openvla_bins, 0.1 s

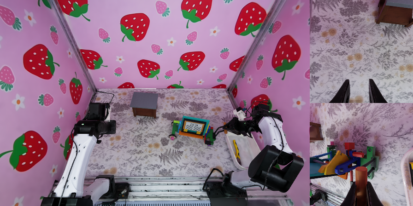R 404 141 811, -45 22 86, 82 49 30, 15. L -238 129 760, 0 17 99, 100 0 0, 29. Camera 885, -1 -64 -77

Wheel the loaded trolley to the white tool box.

130 128 128 128 128 128 0 128 128 128 128 128 128 79
